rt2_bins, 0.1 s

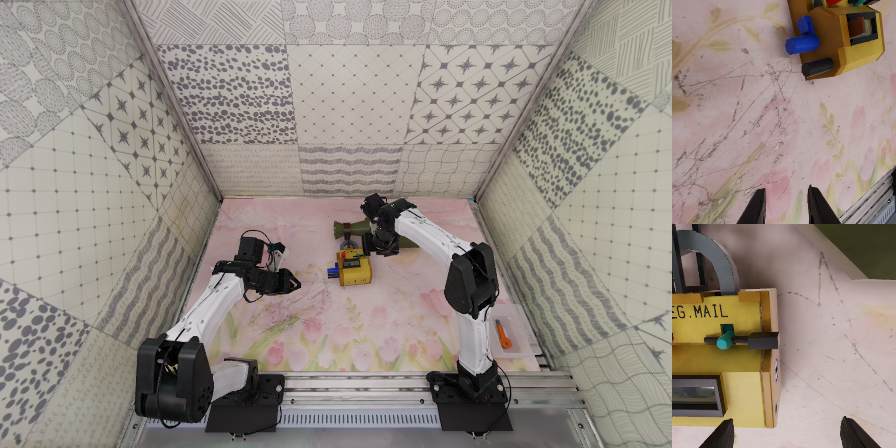R 372 -75 116, 13 7 -99, 7 -100 -6, 62. L 250 187 128, 25 -60 -76, -18 -80 57, 26. Camera -128 62 882, 63 0 -77, 0 -100 0

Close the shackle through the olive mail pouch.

0 119 119 128 137 129 128 83 128 128 128 128 128 128 185
